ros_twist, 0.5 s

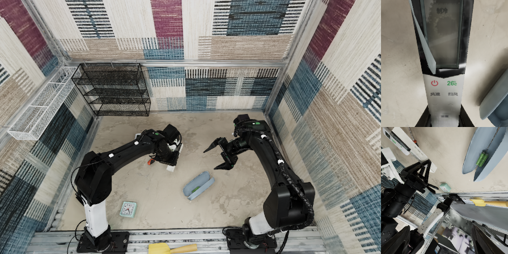R 250 -149 238, -5 74 -67, -69 -51 -52, 76. L 316 29 94, 8 -20 -98, -37 -91 16, 28. Camera -114 -61 890, 64 0 -77, -2 -100 -1

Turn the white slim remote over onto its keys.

right_twist: {linear: {x: 0.000, y: 0.000, z: 0.000}, angular: {x: 0.00, y: 0.00, z: 0.00}}
right_gripper: {position: 0.076}
left_twist: {linear: {x: 0.000, y: 0.054, z: 0.037}, angular: {x: -0.39, y: -0.53, z: -0.27}}
left_gripper: {position: 0.016}
